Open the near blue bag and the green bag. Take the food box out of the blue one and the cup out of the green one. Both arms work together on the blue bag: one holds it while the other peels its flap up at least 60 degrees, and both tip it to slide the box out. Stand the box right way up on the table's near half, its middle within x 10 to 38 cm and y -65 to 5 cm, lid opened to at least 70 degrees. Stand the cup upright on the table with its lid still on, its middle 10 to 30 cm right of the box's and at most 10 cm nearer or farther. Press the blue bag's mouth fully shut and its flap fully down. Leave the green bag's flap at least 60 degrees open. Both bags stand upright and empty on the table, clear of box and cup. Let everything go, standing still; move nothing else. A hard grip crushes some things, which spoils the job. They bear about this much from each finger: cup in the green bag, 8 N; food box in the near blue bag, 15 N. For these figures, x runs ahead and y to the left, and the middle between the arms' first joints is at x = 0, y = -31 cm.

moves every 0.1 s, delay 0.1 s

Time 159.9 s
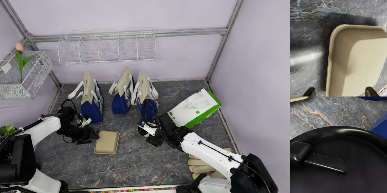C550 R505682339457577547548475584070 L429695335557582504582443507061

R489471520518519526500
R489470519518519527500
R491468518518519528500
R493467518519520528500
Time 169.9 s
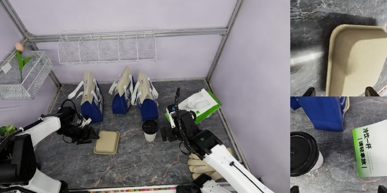C550 R528663337477573564595501533090 L429695335557582504582443507061

R522493507493493499495
R524491508494494500495
R530483512495494500495
R534477515497493500495
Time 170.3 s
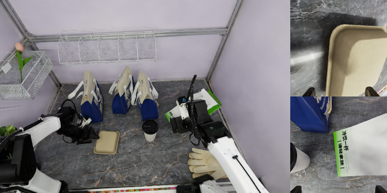C550 R540658343480576561596501529084 L429695335557582504582443507061

R538472519498492498495
R538472520500491496495
R529481521498489496495
R523490522496489496495
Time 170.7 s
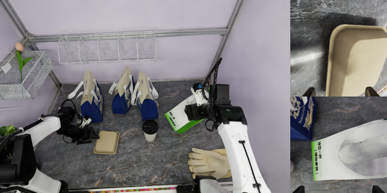C550 R557645352484576563596499527076 L429695335557582504582443507061

R519497523495489496495
R520503525494491497495
R522507527494492498495
R522509529494492499495
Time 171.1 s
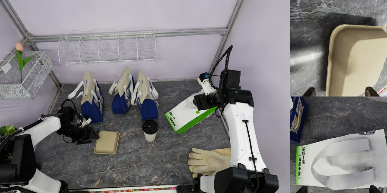C550 R566642362485579560595494531069 L429695335557582504582443507061

R523514528493492499495
R523517527494493500495
R524520525494493500495
R513517515495494501495
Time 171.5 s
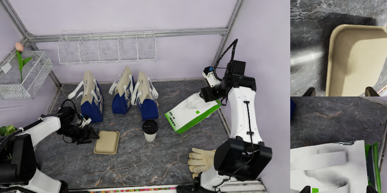C550 R576644373486582556594493534062 L429695335557582504582443507061

R515518514496494502495
R518519514496494502495
R524520518496495502495
R518521514496495502495
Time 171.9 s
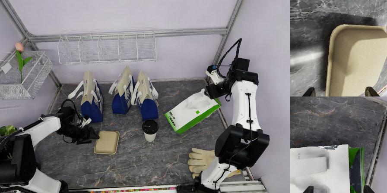C550 R582646378485583554593493536056 L429695335557582504582443507061

R513521508496495503495
R510517505497495503495
R511515505498496503495
R510516504498496503495
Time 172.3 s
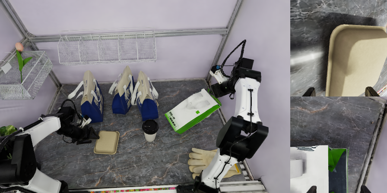C550 R591651383486584552592492537048 L429695335557582504582443507061

R507516503498496503495
R504514503498496503495
R503513504498496504495
R503513504498497504495
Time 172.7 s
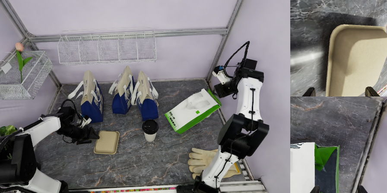C550 R595652384486584552592492538041 L429695335557582504582443507061

R503514503498497504495
R503515501498497504495
R500513501498497504495
R498512502498497504495
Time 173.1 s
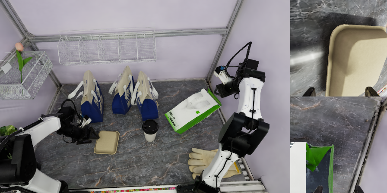C550 R597654384486584552592492538035 L429695335557582504582443507061

R496510502498497504495
R495510501498497504495
R495511500498497504495
R495512500498497504495
